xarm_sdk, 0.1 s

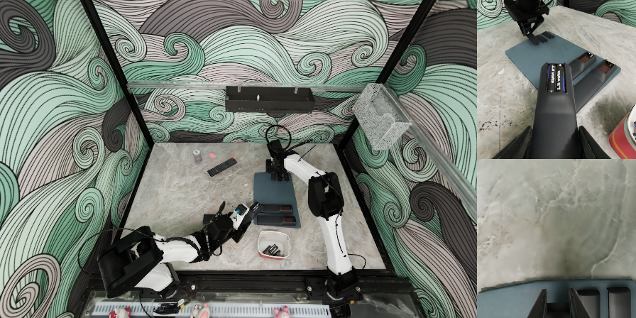R 538 -133 38, 45 -1 -89, -1 -100 1, 23. L 232 28 94, 64 -63 -45, -70 -71 0, 44. Camera -119 64 901, 64 -1 -77, 1 -100 2
right.set_servo_cartesian([537.6, -132.9, 38.4, 179.5, -26.6, -0.5])
right.set_gripper_position(206)
left.set_servo_cartesian([232.3, 27.7, 93.8, -179.6, -63.4, -44.8])
left.set_gripper_position(392)

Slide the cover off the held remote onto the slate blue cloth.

right.set_servo_cartesian([540.4, -133.2, 30.2, 179.6, -26.7, -0.4])
right.set_gripper_position(171)
left.set_servo_cartesian([232.1, 27.7, 93.6, -179.6, -63.4, -44.8])
left.set_gripper_position(0)
